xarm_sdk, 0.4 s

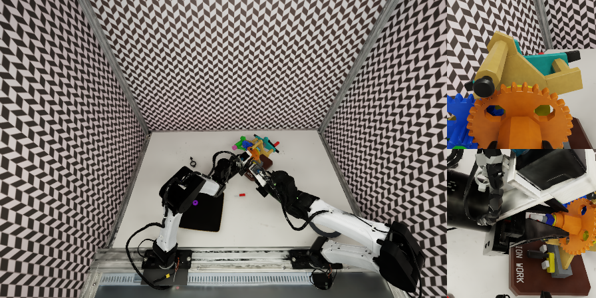R 295 -78 183, 79 44 -43, 60 -71 37, 21. L 421 -57 147, 67 -74 -2, -71 -63 -29, 29. Camera -120 56 881, 63 1 -78, 0 -100 -2
right.set_servo_cartesian([294.5, -77.7, 182.9, 139.4, -55.1, 75.4])
right.set_gripper_position(196)
left.set_servo_cartesian([420.9, -57.1, 147.1, -94.4, -72.8, -133.8])
left.set_gripper_position(266)

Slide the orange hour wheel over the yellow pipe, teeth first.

right.set_servo_cartesian([294.5, -77.7, 182.9, 139.3, -55.1, 75.4])
left.set_gripper_position(419)
